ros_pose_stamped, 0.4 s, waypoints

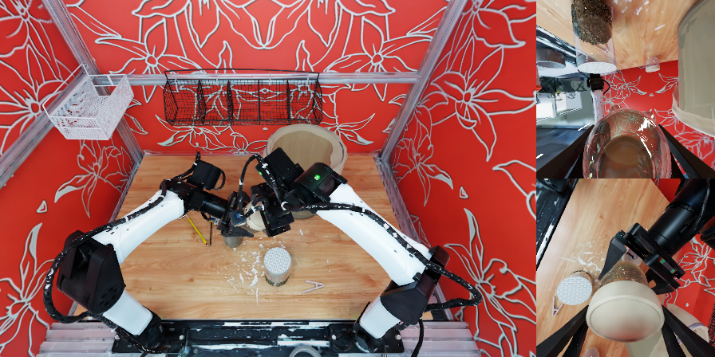R 241 -11 291, 25 46 -85, 84 34 43, 81. L 255 13 229, -17 -89 -43, 96 -24 12, 79. Camera -122 -34 865, 65 0 -76, 0 -100 -1
right_pose: {position: {x: 0.2407, y: -0.0113, z: 0.2913}, orientation: {x: -0.507, y: -0.819, z: -0.271, w: 0.014}}
right_gripper: {position: 0.0812}
left_pose: {position: {x: 0.2552, y: 0.0127, z: 0.2294}, orientation: {x: 0.686, y: 0.495, z: -0.388, w: 0.366}}
left_gripper: {position: 0.0793}

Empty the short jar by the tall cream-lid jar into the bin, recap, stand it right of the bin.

right_pose: {position: {x: 0.2410, y: -0.0111, z: 0.2915}, orientation: {x: -0.505, y: -0.820, z: -0.270, w: 0.013}}
right_gripper: {position: 0.0584}
left_pose: {position: {x: 0.2576, y: 0.0115, z: 0.2279}, orientation: {x: 0.689, y: 0.492, z: -0.383, w: 0.369}}
left_gripper: {position: 0.0577}
